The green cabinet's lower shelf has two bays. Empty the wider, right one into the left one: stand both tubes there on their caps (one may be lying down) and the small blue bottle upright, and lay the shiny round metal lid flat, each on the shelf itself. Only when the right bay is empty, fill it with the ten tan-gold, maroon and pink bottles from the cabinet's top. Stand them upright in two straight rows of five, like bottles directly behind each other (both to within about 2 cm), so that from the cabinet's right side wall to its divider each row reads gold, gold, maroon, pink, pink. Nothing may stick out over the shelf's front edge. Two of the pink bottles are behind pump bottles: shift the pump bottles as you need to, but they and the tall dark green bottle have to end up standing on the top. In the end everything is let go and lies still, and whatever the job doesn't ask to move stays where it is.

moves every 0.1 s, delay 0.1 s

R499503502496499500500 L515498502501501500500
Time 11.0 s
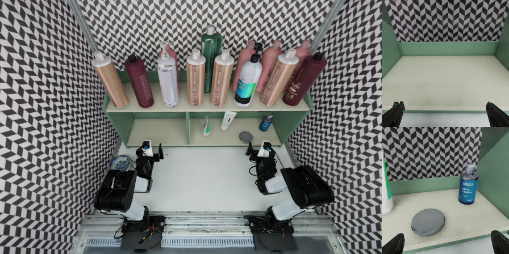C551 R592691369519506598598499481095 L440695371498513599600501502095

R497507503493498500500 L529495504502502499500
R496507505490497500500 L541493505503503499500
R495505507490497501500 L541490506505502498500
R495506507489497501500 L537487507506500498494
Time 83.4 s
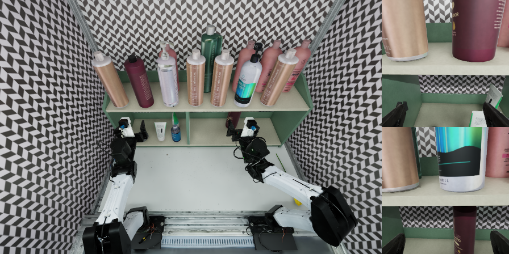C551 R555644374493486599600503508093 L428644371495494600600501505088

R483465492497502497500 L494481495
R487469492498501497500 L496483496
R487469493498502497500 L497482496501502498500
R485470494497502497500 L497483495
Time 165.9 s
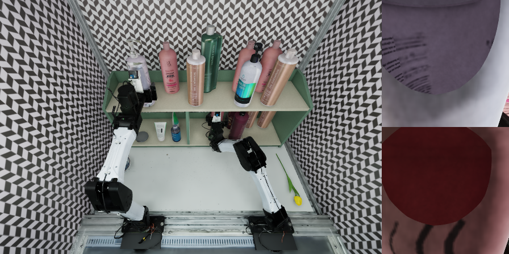C551 R542687427526491596596497473094 L442612403501503600600501499094

R494493496502499502500 L500459491515500498500
R497493497 L501461491514500498500
R497493498 L500464492513500498500
R498492498 L501471493511500499500
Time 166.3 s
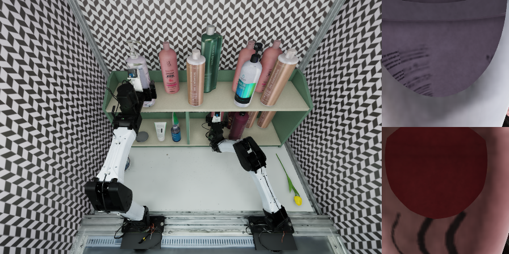C551 R541687427526491596596496473094 L442608402500497600600501500094

R498491499 L501479494508500499500
R498491499502499502500 L501488496504500499500
R496481488504499504500 L501496499
R494470478507500505500
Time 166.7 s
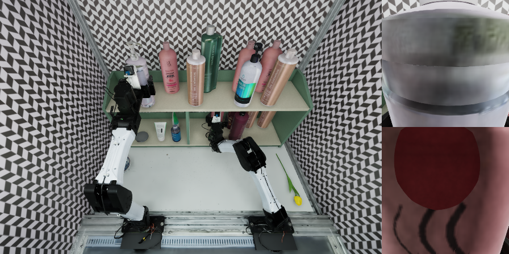C551 R541688426527491596596497473094 L442602401500490599600500500094

R494465475508500505500 L500504501
R494461470509501506500 L500504501
R495463465509501506500 L500504501
R495471460506502504500 L501504501
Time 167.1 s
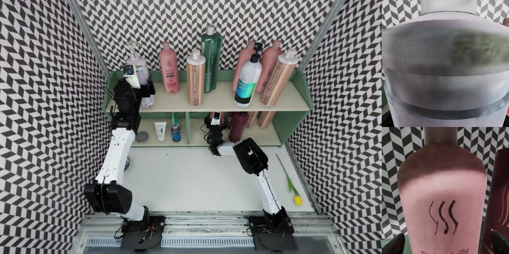C551 R538682417526489596596501474094 L442601400500489599600499500094

R492475458505501503500 L501504501
R492478457504501503500 L500504501
R493479457504502502500 L500504501
R494479458503502502500 L500503497
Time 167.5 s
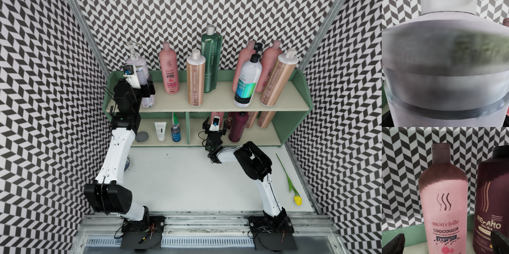C551 R534679403526488596597503474094 L442601400500489599600499500094

R494480458503502502500 L501502493
R495479458502502502500 L500500487
R496477459502501501500 L500499483500500500500
R501470463501499500500 L500501483
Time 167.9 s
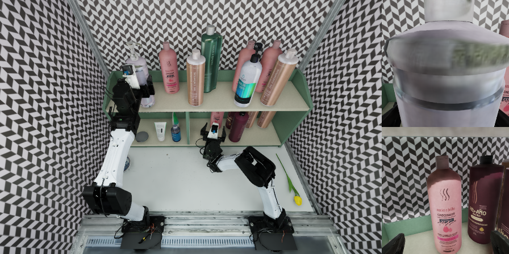C551 R530676388526488596597504475094 L441599397500488599600499500094

R505463467501497498500 L500505487
R508460471500495497500 L500508491
R513460480499494496500 L501510492
R516464488498493494500 L501510492
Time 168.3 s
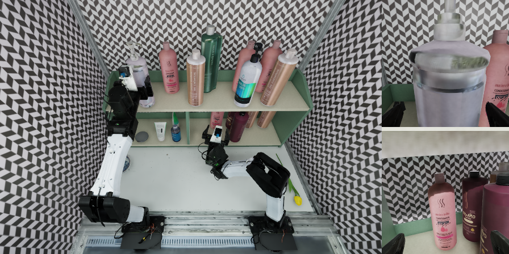C551 R533665379523487596597505477094 L441597392500487599600499500094

R517466495497492493500 L501510492
R511478500497492493500 L502509494
R511479501496492494500 L502509494
R510479499496491494500 L502510494
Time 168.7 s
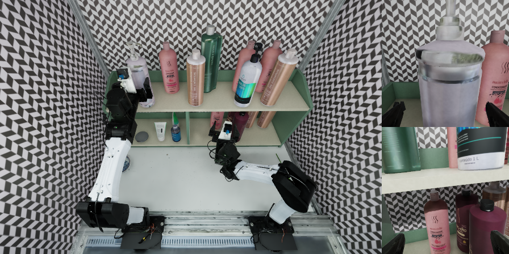C551 R540651375518486597598504482094 L441597389499487599600499501094

R513473497496490494500 L502510493
R511476497497491496500 L503509494
R510477498497491496500 L503509494
R507478499497491495500 L504510494
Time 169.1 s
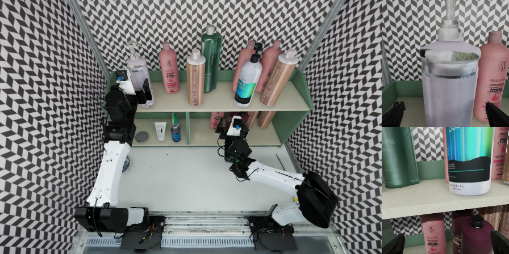C551 R546641372513486598599503487094 L441597386499487599600499501094

R509471498497491496500 L504512493498501501500
R507471498499492498500 L504511495
R508465497500491499500 L505511495
R510466497499491498500 L507510496498502501500
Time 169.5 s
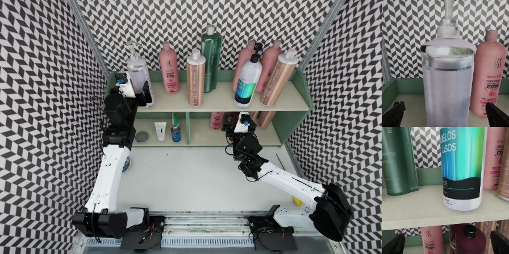C551 R551632370507486599600502493094 L441598383500487599600499500094

R514463496499491498500 L508511495498502501500
R510468495499492498500 L506510496
R510467495499492499500 L507511495498502501500
R509468496499491498500 L507511495
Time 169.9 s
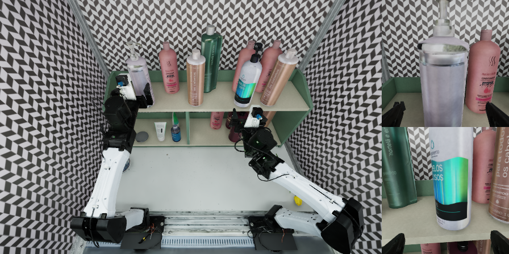C551 R557621368503485599600502498094 L443598380501487599600499499094

R513464496499491498500 L508513495498502501500
R510469495500492499500 L506511497
R506471500499492499500 L507513493498502501500
R502476507498493498500 L508513490498502501500
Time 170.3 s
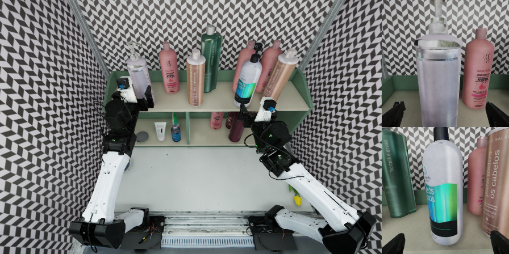C551 R562611367499484599600502502094 L444599378503487599600499497094

R502478512497494498500 L509514488498503501500
R500483513497494498500 L508512489
R497493510497494497500 L505511495
R495497511497495498500 L506513497498502501500
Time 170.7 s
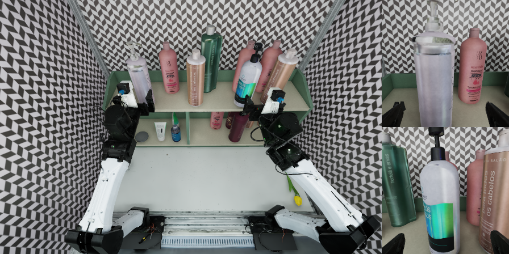C551 R565604370496485599600502504094 L447600372505486599600499495094

R494496511497496498500 L505514497
R495492512498497499500 L506514496
R497491511499497499500 L507511495
R498491510 L506510495499501501500
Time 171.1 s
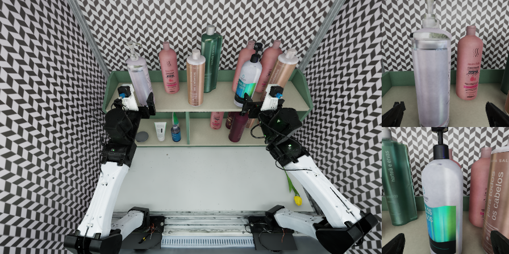C551 R564603373494488599600501506094 L448601370506486599600499493094

R498492510 L505511496
R497492510 L504512497498501501500
R497493508 L504510499
R498494505 L503510502
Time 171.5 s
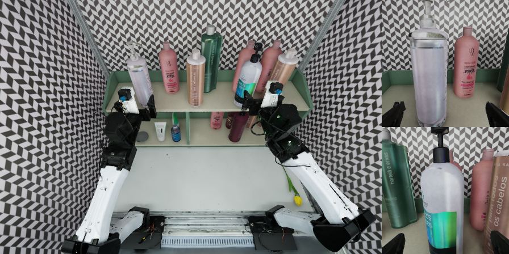C551 R563602375493488599600501507094 L449602368507486599600498493094

R498495503 L503510504
R499495503 L503511505
R499495503 L503511505
R499495503 L503511505
